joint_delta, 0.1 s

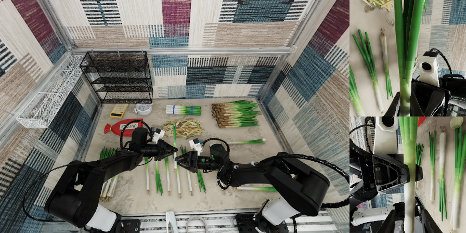R joints 41 95 28 54 -37 80, 237 29 127, 19 96 -19, -3 -19 -98, 36. L joints -20 91 40 14 55 -55, 292 50 124, 13 -93 -35, 0 -35 94, 13. Camera -45 51 798, 63 -1 -78, -4 -100 -1

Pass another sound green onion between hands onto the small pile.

R450396553189465369501 L567423559183478705498
